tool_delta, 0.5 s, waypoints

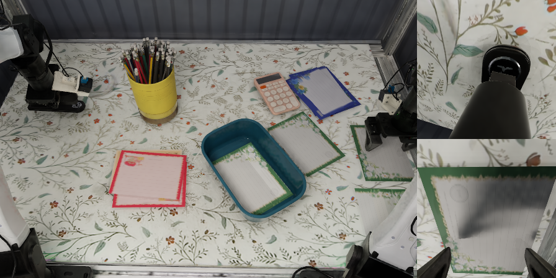R 426 673 447, -1 100 -2, 100 1 -2, 85. L -425 655 597, -10 97 22, 4 22 -97, 30. Camera 704, -1 82 58, 100 2 0

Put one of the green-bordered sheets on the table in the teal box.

R501500513499502500501 L493553476505501502497
